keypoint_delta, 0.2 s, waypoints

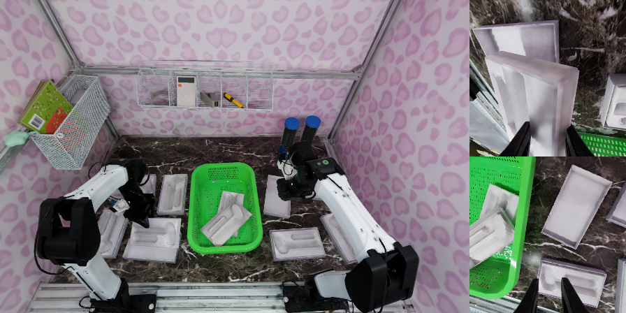R 173 672 398, -18 94 27, 96 12 24, 21. L -303 780 349, 17 95 -26, 16 23 96, 34. Camera 876, 1 77 64, 100 -1 0

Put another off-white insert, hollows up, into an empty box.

R513496497523506509533496509 L496502492489490452500503518
